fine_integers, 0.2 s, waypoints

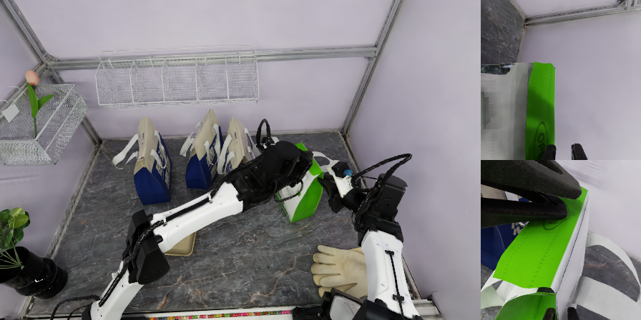R 323 -316 227, 83 49 -27, 55 -82 19, 8. L 362 -268 287, 66 -69 -30, 10 -30 95, 14. Camera -88 -67 824, 64 -1 -77, -4 -100 -2
32303,-31590,22703,-21980,-8475,-17597,773,36198,-26838,28737,18243,5885,6102,1374

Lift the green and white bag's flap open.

32300,-31589,22708,-21977,-8476,-17598,692,36125,-26920,28425,18353,5835,6029,1282
